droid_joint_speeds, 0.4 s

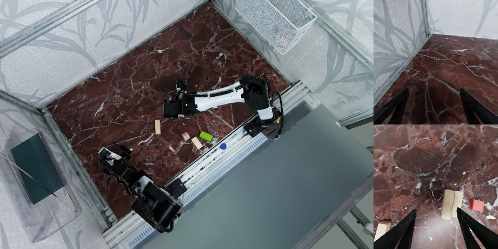R joints 55 115 87 -54 33 77, 307 -25 76, 51 -22 -83, -40 -92 0, 72. L joints 17 77 7 47 0 0, 312 395 70, 88 26 -39, 28 -96 0, 92. Camera -10 188 1064, 21 -16 -96, -60 -80 0

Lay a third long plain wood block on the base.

[0.09, 0.15, 0.24, 0.18, -0.21, -0.69, 0.00, 0.00, 0.00, 0.00, 0.00, 0.00, 0.00, 0.00]
